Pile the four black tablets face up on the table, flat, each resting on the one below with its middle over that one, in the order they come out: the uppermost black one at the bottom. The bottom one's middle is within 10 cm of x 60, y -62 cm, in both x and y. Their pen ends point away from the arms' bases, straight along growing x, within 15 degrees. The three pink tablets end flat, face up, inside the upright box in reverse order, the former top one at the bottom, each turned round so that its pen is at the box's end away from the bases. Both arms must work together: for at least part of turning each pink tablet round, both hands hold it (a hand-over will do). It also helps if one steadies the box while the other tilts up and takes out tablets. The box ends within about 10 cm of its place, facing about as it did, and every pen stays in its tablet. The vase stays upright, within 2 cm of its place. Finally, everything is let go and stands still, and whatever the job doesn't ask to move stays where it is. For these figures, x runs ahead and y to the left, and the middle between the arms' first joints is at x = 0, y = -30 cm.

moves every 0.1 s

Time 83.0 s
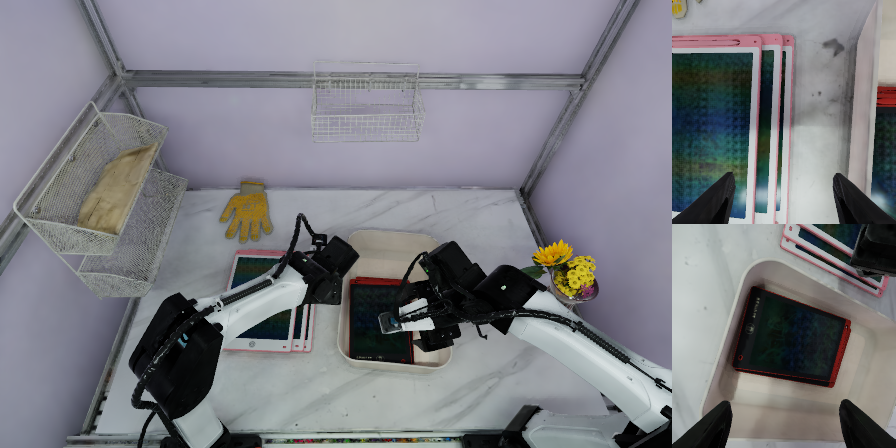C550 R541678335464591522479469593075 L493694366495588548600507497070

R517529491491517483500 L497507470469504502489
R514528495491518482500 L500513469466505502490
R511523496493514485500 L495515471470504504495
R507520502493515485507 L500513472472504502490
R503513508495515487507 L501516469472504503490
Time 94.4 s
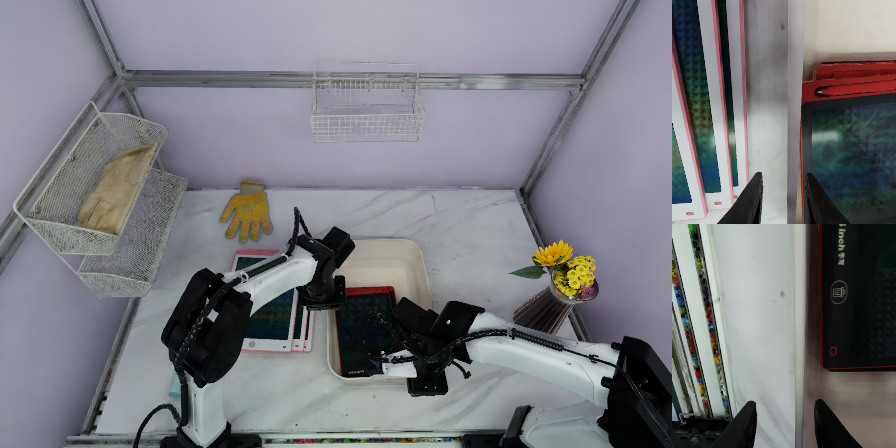C550 R544704314487599493501507600039 L499707358511599509599489501030

R487531503501499509500 L507498544507499497500
R488528503501499507500 L506498546508499498500
R488520504501499507500 L505498543508500498500
R489515504501499507500 L506498541508500498500
R491510503501499506500 L505498531506500498500
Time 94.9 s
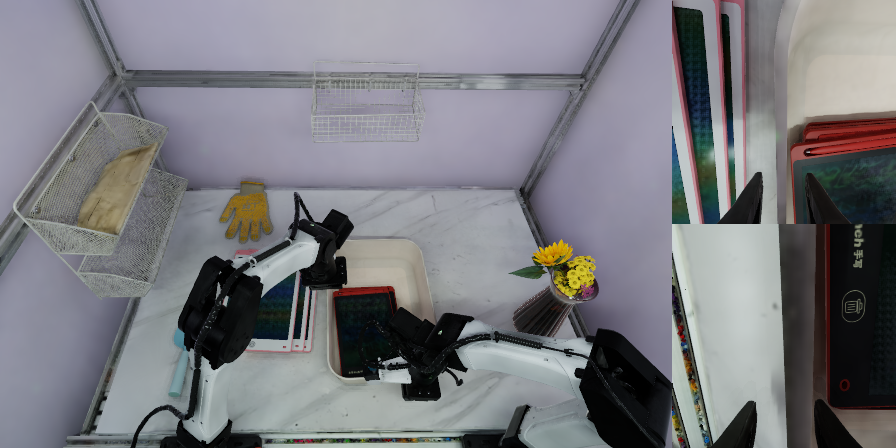C550 R542715314484599494500506600039 L500707373512598516599488501030

R494506501500499505500 L505499528506500499500
R495503500500499504500 L505499526505500499500
R496503499499499504500 L505499526505500498500
R497503498499499503500 L504499524505500498500
R498503498499499503500 L503499522504500498500
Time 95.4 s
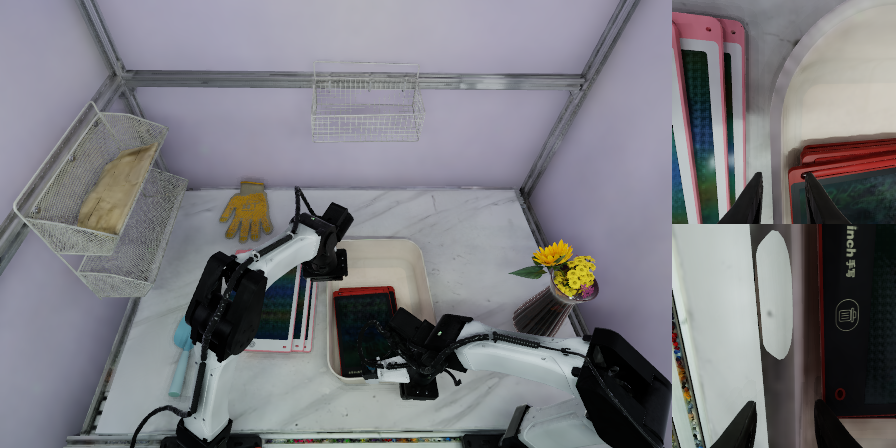C550 R541716315482598496501505600039 L501707379512598519599488501030

R499502498 L504499521504500498500
R499501499 L505499521504499498500
L504499520504499499500
L503499519504499499500
L503500515503500499500
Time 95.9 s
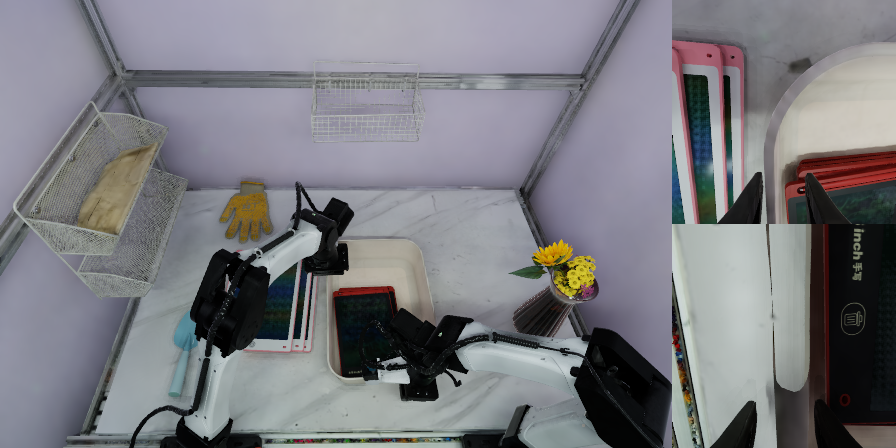C550 R540716315480598494499506600039 L501707383512597521599487500030

L502500512503500499500
L502500510
L502500510
L503500510
L503500510502499498500
L503500509502499498500
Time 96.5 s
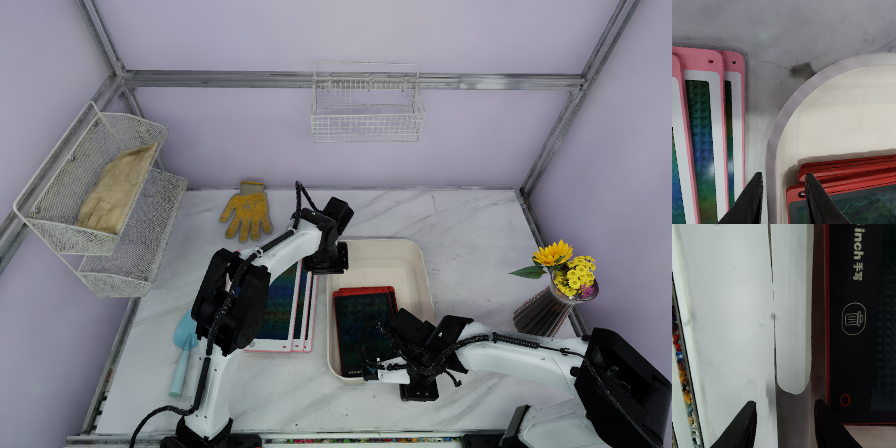C550 R540716314480598494499506600039 L501707384512597522599488500030

L503499508
L502499505
L502499502
hold
hold
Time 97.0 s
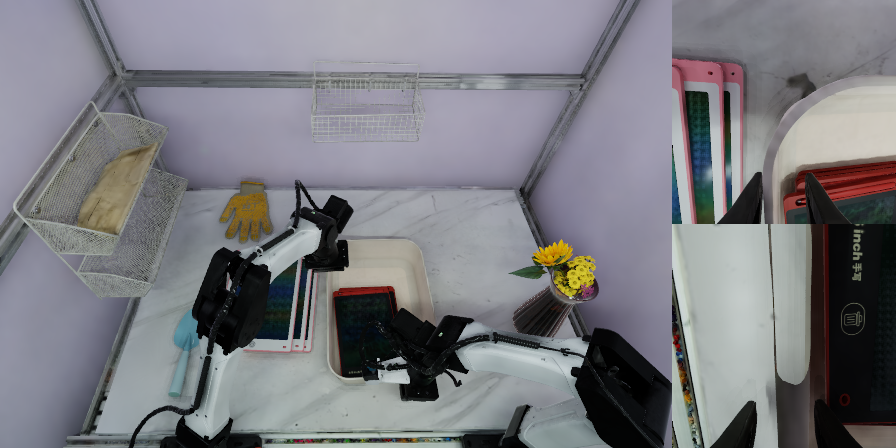C550 R540716315480598494499506600039 L502707386513596524599487500030

hold
hold
L497500499500500500484
L494500499500500500484
L494500499499500500477
L496500497499501500485
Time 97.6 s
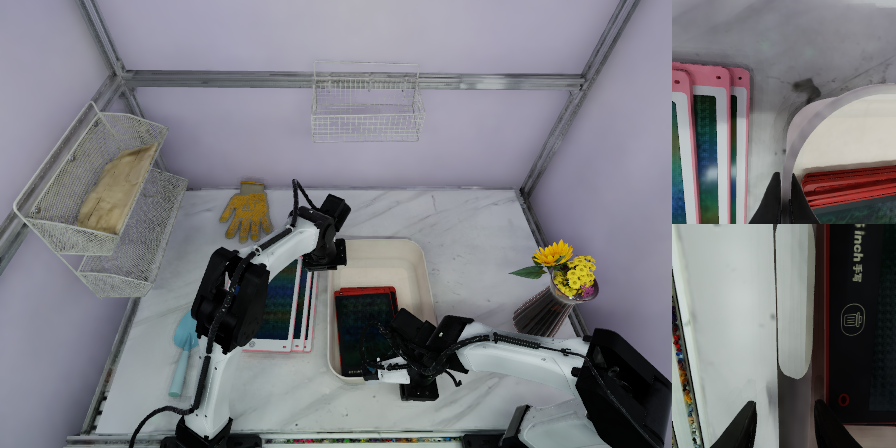C550 R540716315479598495499505600039 L500707387513596524599487502004

L498501495
L499500495
L499501495
R498499502500500500510 L499501495
R495498505500500500510 L499501495
